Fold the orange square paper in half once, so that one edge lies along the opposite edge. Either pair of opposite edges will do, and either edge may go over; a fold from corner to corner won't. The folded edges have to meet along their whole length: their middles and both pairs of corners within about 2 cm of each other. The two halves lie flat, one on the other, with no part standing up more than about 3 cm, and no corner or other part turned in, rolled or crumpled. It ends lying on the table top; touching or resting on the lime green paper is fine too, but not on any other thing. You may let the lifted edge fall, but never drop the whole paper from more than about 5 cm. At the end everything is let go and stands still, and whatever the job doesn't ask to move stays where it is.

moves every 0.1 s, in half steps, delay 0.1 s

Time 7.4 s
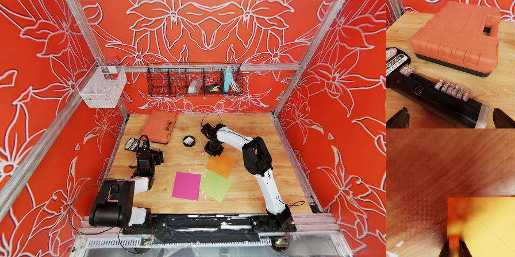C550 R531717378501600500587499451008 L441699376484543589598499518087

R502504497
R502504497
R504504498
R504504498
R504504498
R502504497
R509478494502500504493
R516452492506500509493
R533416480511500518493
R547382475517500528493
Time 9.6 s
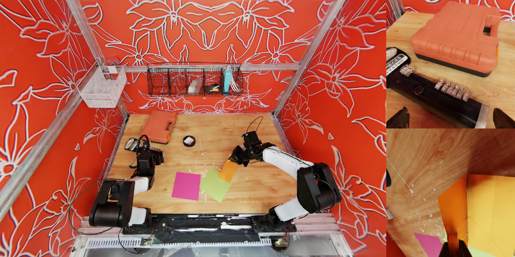C550 R554702362446580527564559451008 L441699376484543589598499518087

R503494522539490525493
R507498513533490520493
R506492515532490517493
R501484518531490516493
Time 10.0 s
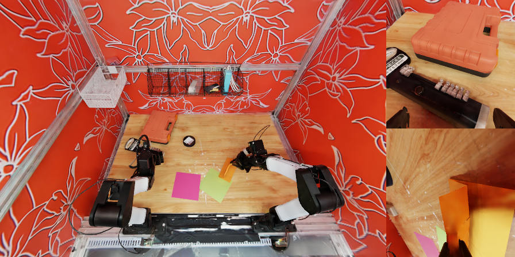C550 R558708361440574532559567456008 L441699376484543589598499518087

R499482517527490513493
R498480516524490511493
R499482514521490509493
R499486512520490507493
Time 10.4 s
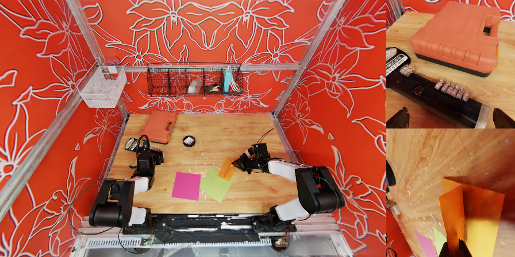C550 R560709361438570535557571459008 L441699376484543589598499518087

R498490509518492506493
R500492507516492505493
R498490509516492505493
R497486510516492505493
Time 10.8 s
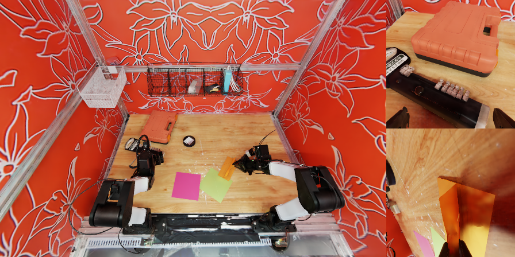C550 R561710360437569535557572460008 L441699376484543589598499518087

R496486509515494504493
R494486511513494503493
R494484511513494503493
R494484511513494503493
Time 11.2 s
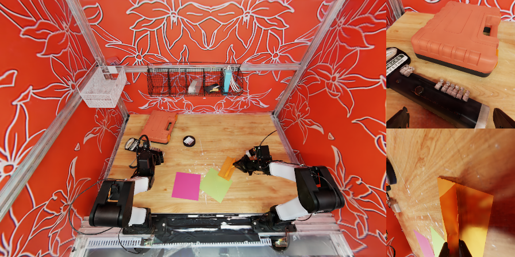C550 R561710360436568536557573462008 L441699376484543589598499518087

R494484511513494503493
R494486511510496503493
R494488508508496503493
R496490505506498502493
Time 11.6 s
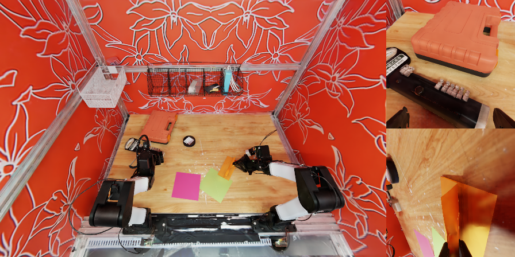C550 R561710361435567537557574465008 L441699376484543589598499518087

R498492503
R499494502
hold
hold
